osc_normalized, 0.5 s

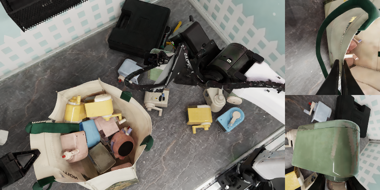R 378 -252 223, 55 -8 -83, 66 -57 49, 32. L 367 210 188, 21 -76 -62, -22 -65 73, 3. Camera 160 1 820, 29 -18 -94, -53 -85 0

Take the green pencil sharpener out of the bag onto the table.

[0.032, -0.120, -0.370, -0.130, -0.142, -0.251, 0.53, 0.000, 0.000, 0.000, 0.000, 0.000, 0.000, 1.00]
